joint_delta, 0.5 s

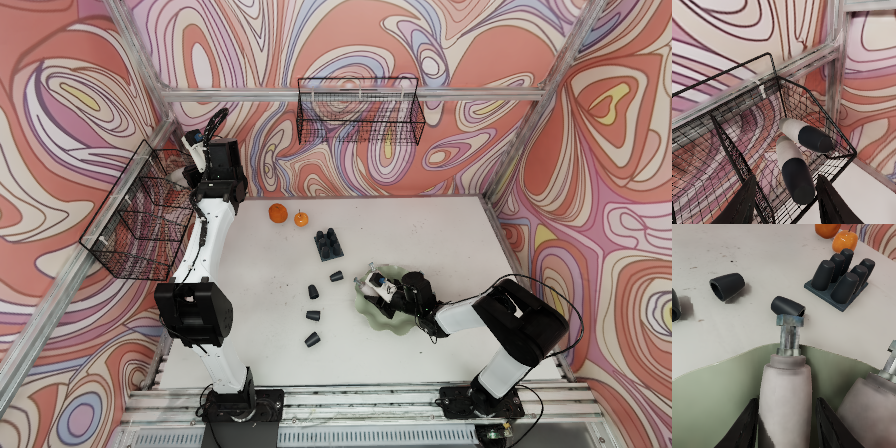R joints 35 98 26 41 -17 -19, 294 -44 51, 51 70 -50, 84 -52 13, 41. L joints 0 104 108 -29 -52 -10, 486 438 380, 55 79 -27, 78 -60 -17, 44. Camera -119 65 896, 63 0 -78, -1 -100 -1

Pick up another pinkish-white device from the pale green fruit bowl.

R500503500490502506499 L363396395328708551510
